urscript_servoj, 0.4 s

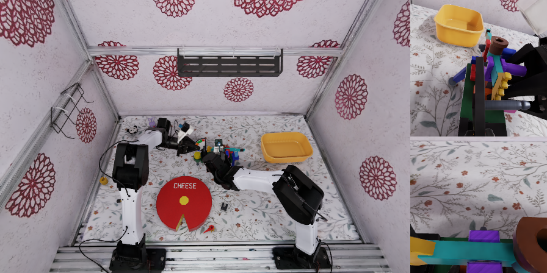R joints 48 113 68 3 39 30, 402 -1 97, 87 2 -50, 2 -100 -1, 32. L joints -7 129 95 -39 76 58, 433 90 125, -5 -97 -23, -97 -1 24, 5. Camera -129 61 885, 64 -1 -77, -1 -100 0
servoj([0.8458, 1.9701, 1.1893, 0.0567, 0.6824, 0.5262]) # right
rq_move(162) # right
servoj([-0.1157, 2.2588, 1.6573, -0.6768, 1.3194, 1.0086]) # left
rq_move(242) # left

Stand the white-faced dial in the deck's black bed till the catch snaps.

servoj([0.8618, 1.9717, 1.1764, 0.0295, 0.6434, 0.5114]) # right
rq_move(197) # right
servoj([-0.1059, 2.1879, 1.4820, -0.3669, 1.1830, 1.0680]) # left
rq_move(255) # left
